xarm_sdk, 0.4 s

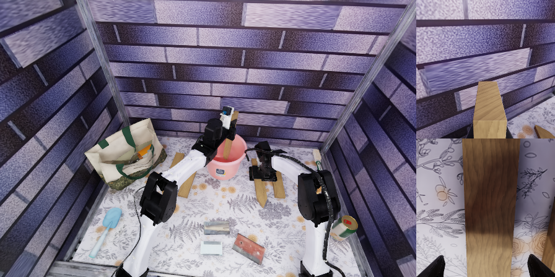R 437 -214 39, 24 -1 -97, -5 -100 0, 79. L 580 -70 296, 83 -55 -4, -55 -84 1, 18. Camera -115 51 885, 70 -1 -71, -1 -100 1
right.set_servo_cartesian([437.0, -214.2, 38.9, 179.9, -13.7, -2.7])
right.set_gripper_position(719)
left.set_servo_cartesian([579.9, -69.6, 295.9, 171.0, -87.6, -24.4])
left.set_gripper_position(162)

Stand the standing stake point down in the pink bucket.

right.set_servo_cartesian([444.6, -214.5, 25.2, 180.1, -14.6, -2.6])
right.set_gripper_position(716)
left.set_servo_cartesian([584.4, -74.5, 261.3, 177.2, -85.0, -30.5])
left.set_gripper_position(0)
